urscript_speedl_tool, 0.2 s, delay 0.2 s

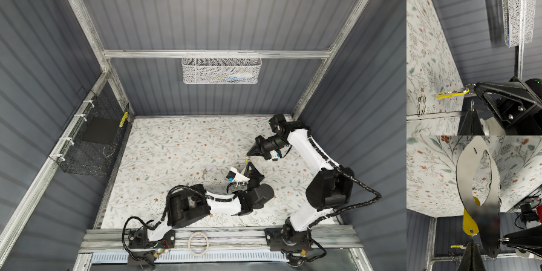R 219 701 426, -69 72 -1, -5 -7 -100, 2. L 216 714 379, 4 6 100, 23 -97 4, 2. Camera 900, 0 79 61, 100 0 0

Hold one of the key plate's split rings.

speedl(in_tool([0.000, 0.000, 0.000, 0.00, 0.00, 0.00]), a=5) # right
rq_move(255) # right
speedl(in_tool([-0.014, -0.007, 0.017, -0.25, -0.03, -0.24]), a=5) # left
rq_move(255) # left
